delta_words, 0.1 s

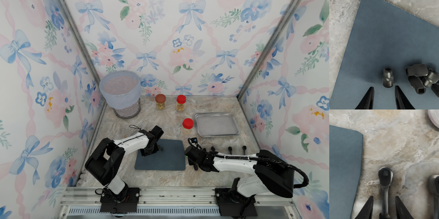R 184 869 333, -7 83 55, 99 -2 14, 33. L -94 868 354, -8 99 14, 94 2 35, 31. Camera 901, 0 78 63, 100 -1 0

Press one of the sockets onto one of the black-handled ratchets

R left 2 down 10 away 6 cw 1 close 1 L right 2 down 8 away 7 tipaway 1 ccw 1 tipright 1 close 1
